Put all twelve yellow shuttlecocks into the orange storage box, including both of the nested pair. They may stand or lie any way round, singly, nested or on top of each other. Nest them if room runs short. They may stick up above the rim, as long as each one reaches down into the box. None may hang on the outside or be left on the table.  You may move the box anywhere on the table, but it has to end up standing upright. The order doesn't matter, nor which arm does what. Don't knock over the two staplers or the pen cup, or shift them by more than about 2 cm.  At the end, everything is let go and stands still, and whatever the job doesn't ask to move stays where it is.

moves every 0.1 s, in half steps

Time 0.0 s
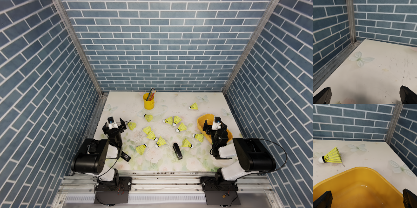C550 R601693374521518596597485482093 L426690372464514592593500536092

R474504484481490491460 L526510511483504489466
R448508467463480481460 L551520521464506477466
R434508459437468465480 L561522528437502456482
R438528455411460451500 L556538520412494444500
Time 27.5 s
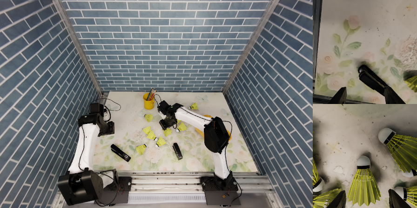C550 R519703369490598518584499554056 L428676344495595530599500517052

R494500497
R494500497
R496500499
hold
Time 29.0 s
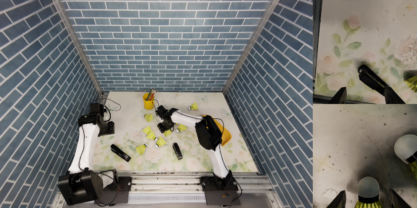C550 R516717371490598516584499554056 L428676344495595530599500517052

R503522506
R504516504
R507514501
R510514498
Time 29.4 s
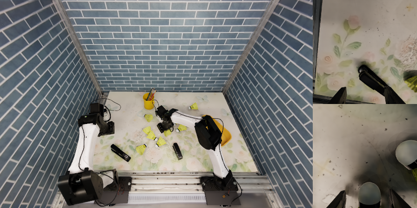C550 R515718372489598518584500554056 L428676344495595530599500517052

R510514498
R511514497
R510512498
R507508498
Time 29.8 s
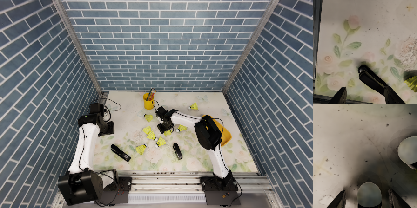C550 R515720371489598517584500555056 L428676344495595530599500517052

hold
hold
hold
R503500500499500499460
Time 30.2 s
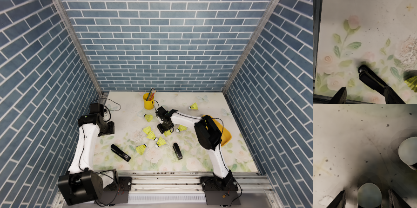C550 R515720371489598517584500555048 L428676344495595530599500517052

R503498500499500499460
R507458496499500499462
R510418493499500499476
R535370486500508500477
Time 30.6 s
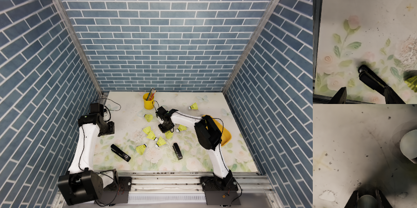C550 R517718369491599514584500555024 L428676344495595530599500517052

R555326489503516503477
R600328485506534506490
R633354480506550506490
R665414466501564501490
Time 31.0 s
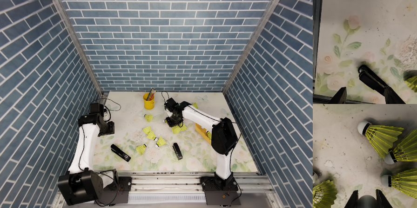C550 R531697368490598518591502541024 L428676344495595530599500517052

R677460459497572497490
R676482461497580497490
R672480468501586499490
R671472472507590498490
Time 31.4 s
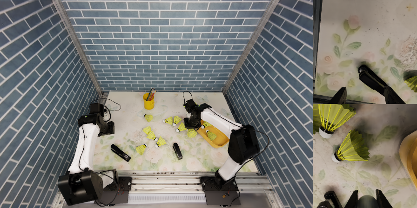C550 R561696362499599515600501501024 L428676344495595530599500517052

R669470473508594497490
R671474472508596497490
R670478469507598496490
R668486466506596494490
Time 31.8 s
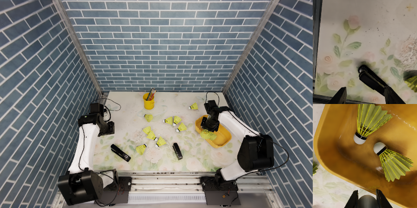C550 R585695358506599515591500458024 L428676344495595530599500517052

R662490467506594494490
R634496470506574494490
R611498476506556494490
R563524489506530494490
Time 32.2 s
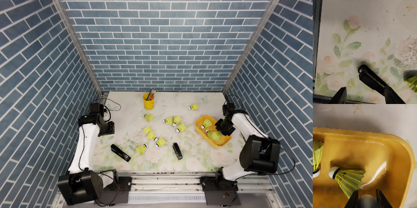C550 R610698353513599509563499422024 L428676344495595530599500517052

R528548499507514496490
R509572503506506494490
R506582511507504496490
R509572520510504496490
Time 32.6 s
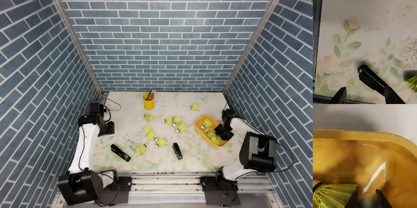C550 R611711350513599507561497421024 L428676344495595530599500517052

R510560524511504494490
R511530527513504493490
R509506525511504494490
R510490521511504494490
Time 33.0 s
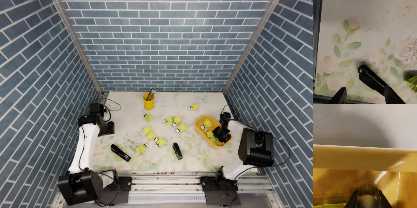C550 R611718351514599509561499421024 L428676344495595530599500517052

R509488514507504496490
R506490508504504496490
R506490506504504496490
R506490506504504496490
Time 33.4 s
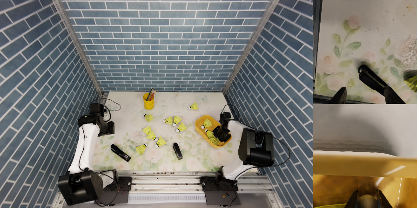C550 R612718352514598511560500420024 L428676344495595530599500517052

R504490504
R503490503
R502490504
R500492503
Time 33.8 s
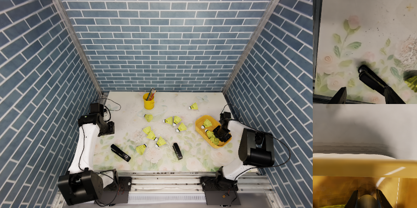C550 R612717352516598511559500419024 L428676344495595530599500517052

R500494503
hold
hold
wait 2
R499498501499498501524
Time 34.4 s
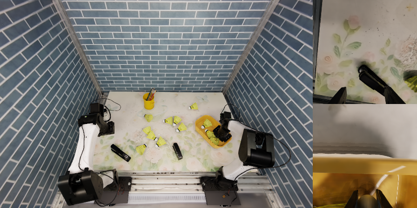C550 R612717353516598512559500419025 L428676344495595530599500517052

R497496500499498501524
R493456496500498500520
R487416493
R453390502500496500500
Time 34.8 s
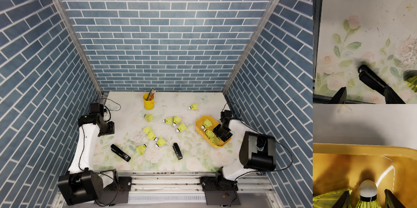C550 R611709354517598514560502420047 L428676344495595530599500517052

R421388505497492500500
R376442503489492503500
R351488499483496506500
R344516504482508505500
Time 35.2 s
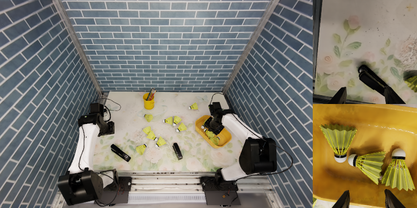C550 R589697358513598518569504427047 L428676344495595530599500517052

R346528513484520502500
R348526523490532499500
R348522526494538497500
R353520526496540496500
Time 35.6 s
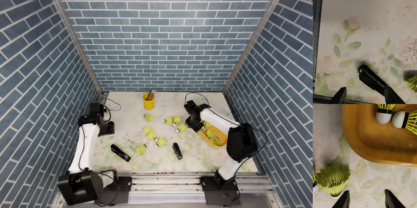C550 R564699363512598514566503425047 L428676344495595530599500517052

R361520524496538493500
R390522517494530492500
R415522510493522490500
R465520497491516489500
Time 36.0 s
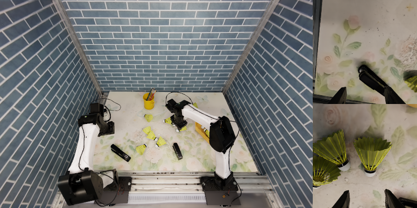C550 R538701369512598515557505418047 L428676344495595530599500517052

R497518492491512489500
R518518487491508489500
R520516491493506490500
R515516493493504490500
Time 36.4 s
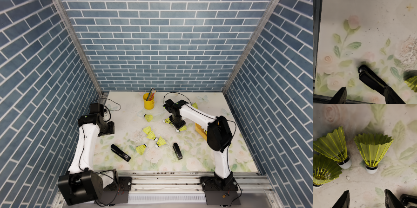C550 R537701368514598514554504416047 L428676344495595530599500517052

R515516493491504492500
R513516495493502493500
R510514498496502496500
R504506501
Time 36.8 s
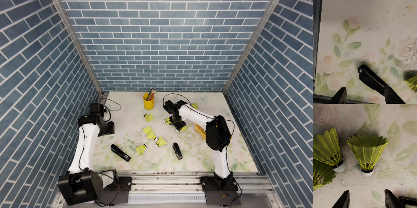C550 R538703367517598510554499416047 L428676344495595530599500517052

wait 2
R510518504500502500500
R519536507500506500500
R526564508500506500500
R524582509
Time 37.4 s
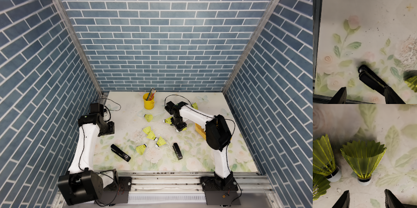C550 R541708367519598509551498414047 L428676344495595530599500517052

R513582512
R503572514
R496550516504500504500
R496534513504498504500
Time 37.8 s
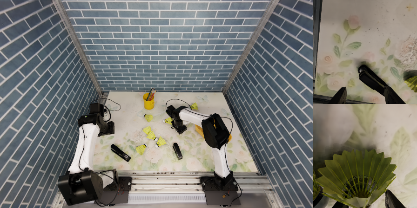C550 R543718368519598508550497413047 L428676344495595530599500517052

R496522510
R499514504
R500512500
R501510499
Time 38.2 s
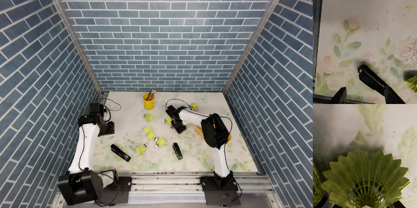C550 R542719369518598510549499413047 L428676344495595530599500517052

R503510497
R503510497
R503508497
R500506500
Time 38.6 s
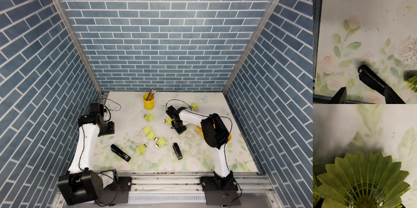C550 R543720369518598509550499413047 L428676344495595530599500517052

hold
hold
hold
hold
hold
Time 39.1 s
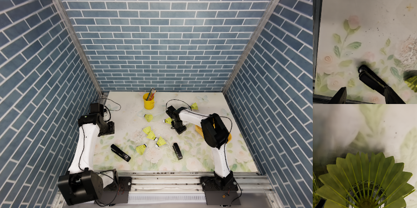C550 R543720369518598510551499414047 L428676344495595530599500517052

R500498497500500500460
R500496497500500500460
R497458494500500500470
R494420492500500500470
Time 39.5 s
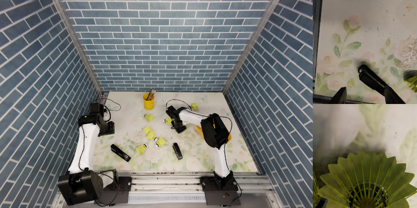C550 R543719369519598509551498414031 L428676344495595530599500517052

R517372488494480503470
R537332491492462506490
R577340483488430510490
R610368478482406513490
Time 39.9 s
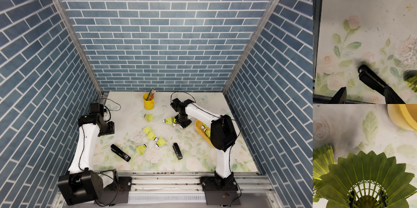C550 R550700370514599509566497425031 L428676344495595530599500517052

R627422466479386513490
R622462462479374513490
R611482465488366516490
R601482475498360520490
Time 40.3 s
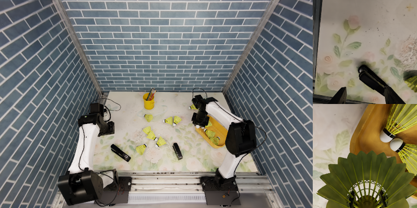C550 R575696364506600501594495468031 L428676344495595530599500517052

R604476486512358522490
R607472495523358522490
R616478497533366518490
R622484497537372513490
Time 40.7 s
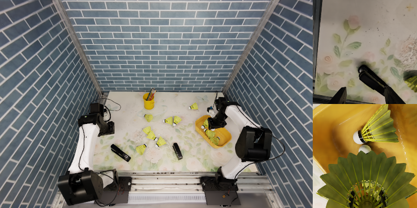C550 R596696361496600503598503517031 L428676344495595530599500517052

R602492500536402509490
R579494509531428505490
R531520516527452504490
R502546518521468504490
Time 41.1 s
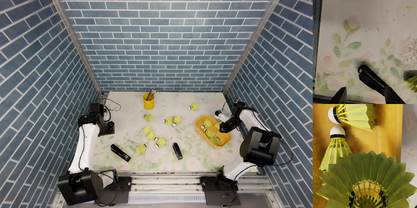C550 R615700358491599511586502551031 L428676344495595530599500517052

R486574517514480505490
R488580524514488505490
R492574531516494504490
R494564533518496504490
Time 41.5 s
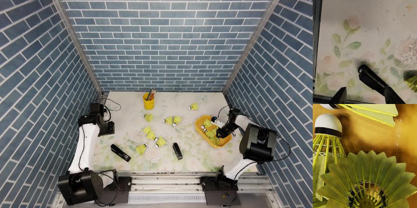C550 R614714357489599511583503556031 L428676344495595530599500517052

R494532533517496502490
R492516523510498504490
R494494527513498504490
R492490523511498503490
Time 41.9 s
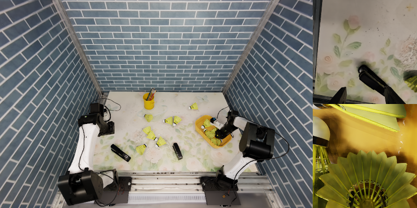C550 R614719358490599513583501556031 L428676344495595530599500517052

R491490519510498504490
R489490514509498505490
R489492512506498506490
R490492510504498504490
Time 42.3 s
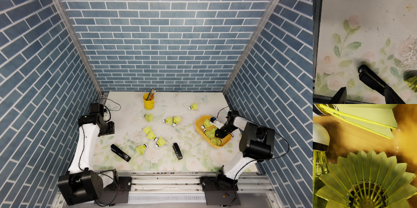C550 R613718360489598515582501557030 L428676344495595530599500517052

R493492507
R497494506
R499494504
R502494504
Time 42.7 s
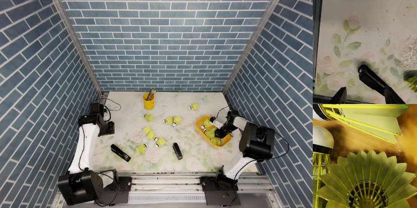C550 R612718360487598515582502557030 L428676344495595530599500517052

R502494504
R502494504
R502494504
R503494503
R503496503
R501496501
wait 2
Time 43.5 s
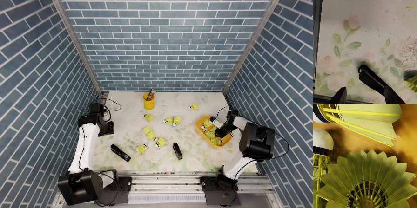C550 R613718361487598516582501557030 L428676344495595530599500517052

hold
hold
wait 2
R501498499500500500524
R501496499500500500524
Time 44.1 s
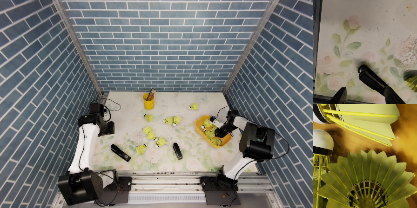C550 R613717361488598516582501557042 L428676344495595530599500517052

R506460494500500500521
R508424488
R483396495500496500500
R452388498497492500500
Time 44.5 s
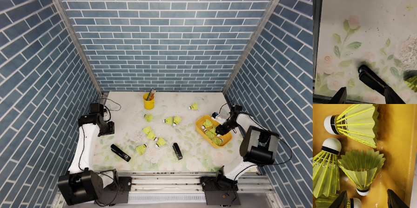C550 R613707363489597520581497558053 L428676344495595530599500517053

R400434507492474503500
R360482513486460503500
R345518518483452503500
R349530528483452500500
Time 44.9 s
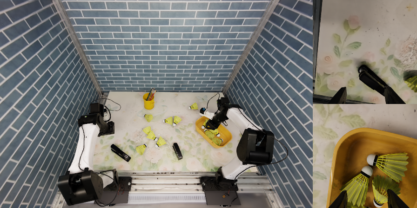C550 R589696368484597517563497578053 L428676344495595530599500517053

R357532537487454499505
R357530543490456499505
R357528543491458497500
R358530544491460497500
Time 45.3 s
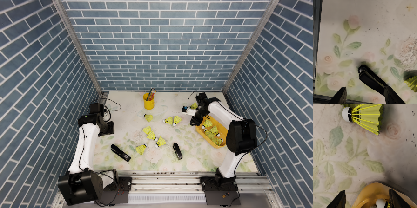C550 R563697377479597511539498592057 L428676344495595530599500517053

R358532541491462497500
R359534540490464496500
R365534537491466495500
R368538534489470495500
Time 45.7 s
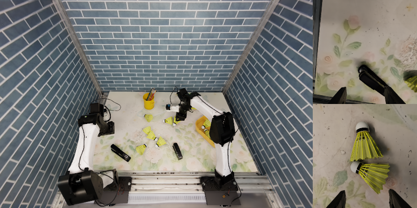C550 R537698387477597509519496598057 L428676344495595530599500517053

R394538521487478493500
R418540513486484492500
R464540494484492490500
R495540487484498490500
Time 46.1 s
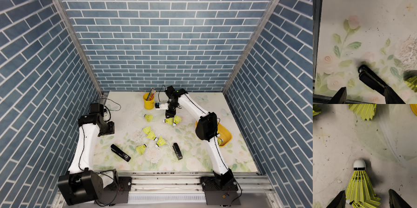C550 R521698392475597508509495599057 L428676344495595530599500517053

R515538481484500490500
R514536488488502492500
R511534494491502495500
R510534498491502495500
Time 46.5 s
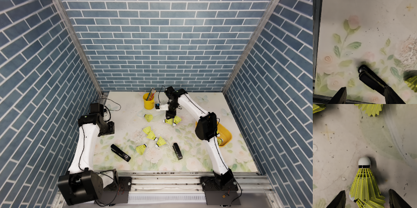C550 R522699390477597504509498600057 L428676344495595530599500517053

R508534497491502495500
R507530498494502494500
R506514500
R504498501
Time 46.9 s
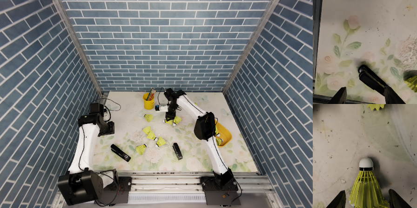C550 R522704390479598501509501600057 L428676344495595530599500517053

R503496500
R501496499
R500494500
R501492501
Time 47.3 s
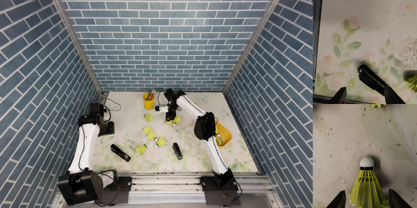C550 R523704389480598500509502600057 L428676344495595530599500517053

R501490501
R500490500
R500492500
R499490501
R497488503
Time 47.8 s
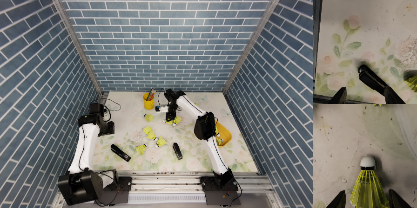C550 R523705389481598500509502600057 L428676344495595530599500517053

R497488503
R490504507
R485520510
R480548512501502501500
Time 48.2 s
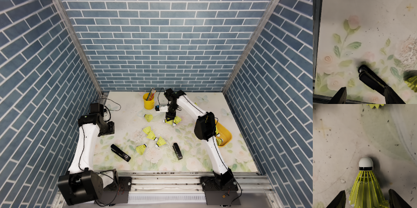C550 R522704390480598502510500600057 L428676344495595530599500517053

R479572510
R482588505
R482592502
R483580500
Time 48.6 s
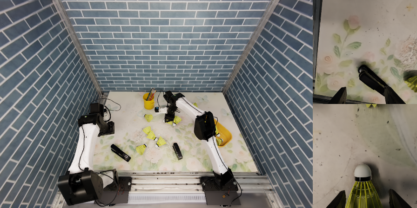C550 R521711391479598503511499599057 L428676344495595530599500517053

R486572500
R487562499
R490556496
R493552493494498497500
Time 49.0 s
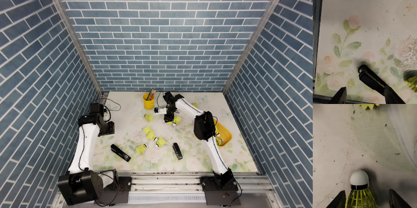C550 R520713392478597505511498599057 L428676344495595530599500517053

R494552489493498496500
R495550487493498496500
R494542492493498496500
R494538492493498496500
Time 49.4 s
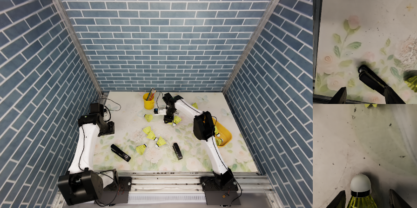C550 R520717391479598503511499599057 L428676344495595530599500517053

R498530493494498497500
R499508499
R499492504
R499492504
R500492503
R500492503
R500492503
R500492503
R500492503
R500494503
R499492501
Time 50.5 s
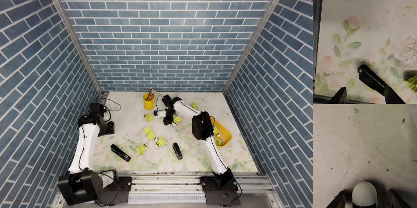C550 R520720391480598501511501599057 L428676344495595530599500517053

R500492503501500501460
R500490503501500501460
R504452501501500501461
R508416500501500501464
